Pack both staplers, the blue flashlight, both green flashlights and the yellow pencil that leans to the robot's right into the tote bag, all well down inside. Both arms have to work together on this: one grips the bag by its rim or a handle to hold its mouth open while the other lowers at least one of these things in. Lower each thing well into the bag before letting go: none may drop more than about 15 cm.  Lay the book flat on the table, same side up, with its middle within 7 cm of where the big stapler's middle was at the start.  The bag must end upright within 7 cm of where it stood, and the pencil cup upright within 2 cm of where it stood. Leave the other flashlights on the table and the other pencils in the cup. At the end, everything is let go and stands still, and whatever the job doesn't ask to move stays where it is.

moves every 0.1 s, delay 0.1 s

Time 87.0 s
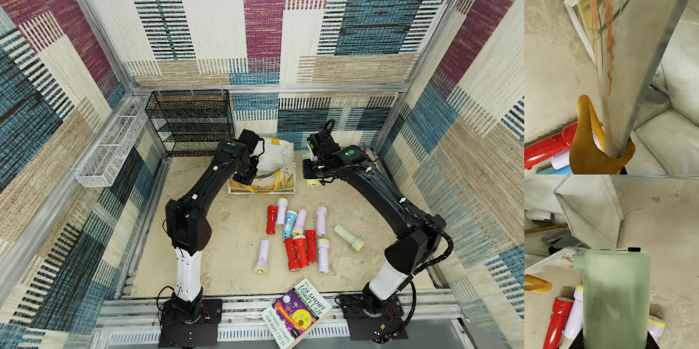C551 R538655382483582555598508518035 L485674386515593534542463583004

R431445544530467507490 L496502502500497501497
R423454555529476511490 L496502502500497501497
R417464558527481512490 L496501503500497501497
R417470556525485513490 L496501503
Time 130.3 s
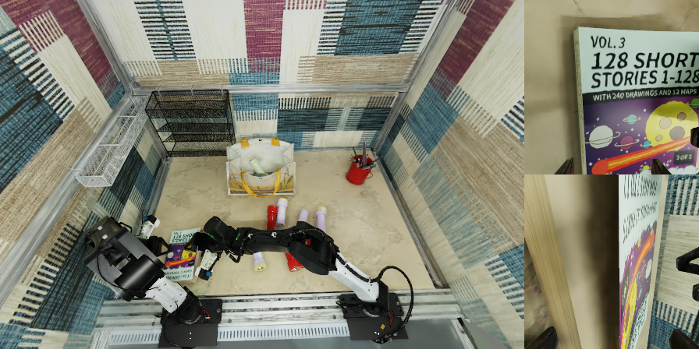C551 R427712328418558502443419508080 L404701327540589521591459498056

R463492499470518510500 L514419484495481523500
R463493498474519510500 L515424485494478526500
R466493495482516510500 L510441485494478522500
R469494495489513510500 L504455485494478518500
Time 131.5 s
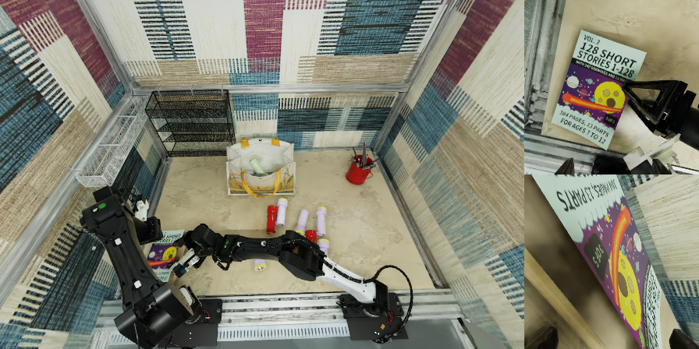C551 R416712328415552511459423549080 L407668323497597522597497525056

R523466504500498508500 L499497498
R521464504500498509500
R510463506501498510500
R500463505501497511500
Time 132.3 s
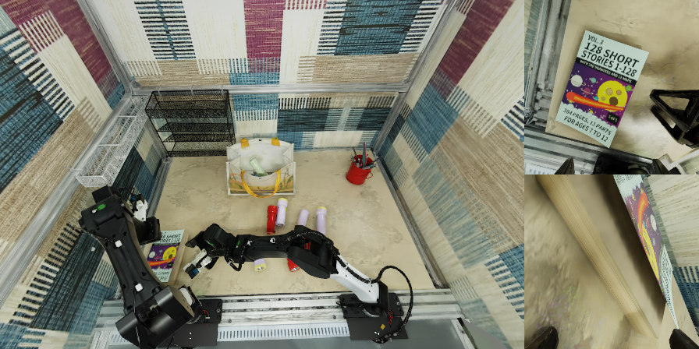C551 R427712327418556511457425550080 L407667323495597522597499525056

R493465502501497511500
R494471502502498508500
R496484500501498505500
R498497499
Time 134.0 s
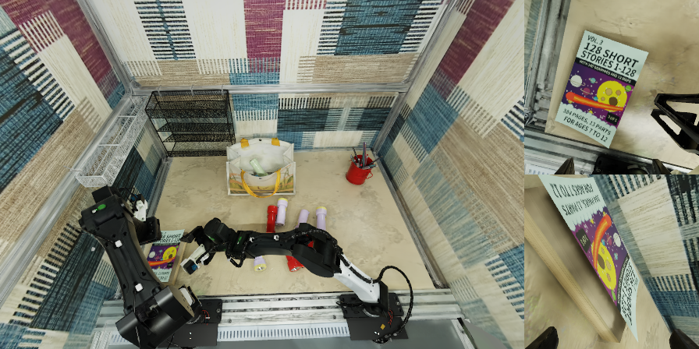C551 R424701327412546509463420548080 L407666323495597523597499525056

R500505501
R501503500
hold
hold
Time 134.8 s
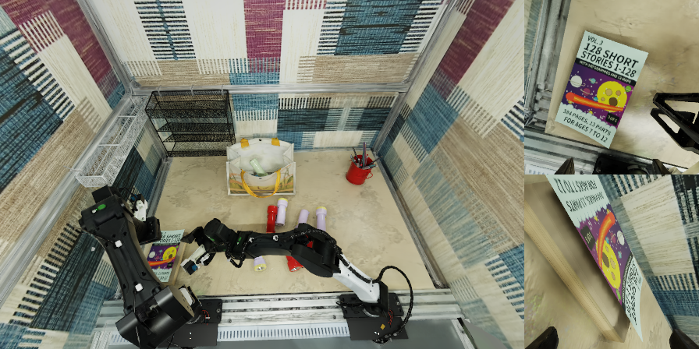C551 R425703328412547509463421548080 L407666323495597523597499525056

hold
hold
hold
hold
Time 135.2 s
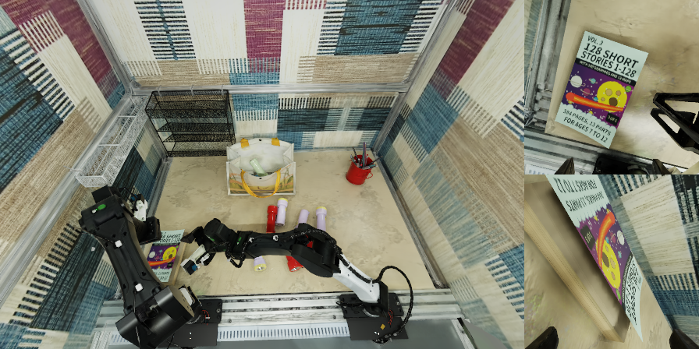C551 R425703328412547509463421548080 L407666323495597523597499525056

hold
hold
hold
hold
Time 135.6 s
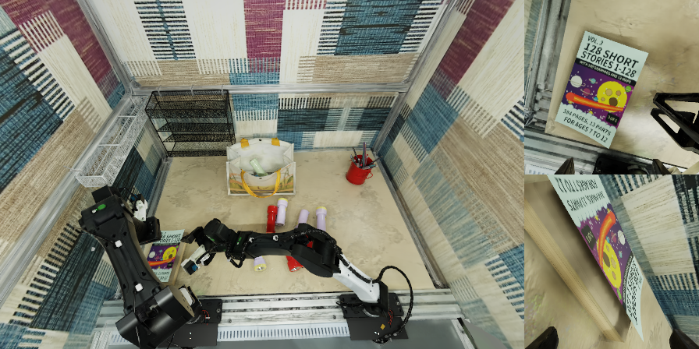C551 R425703328412547509462421548080 L407666323495597523597499525056

done
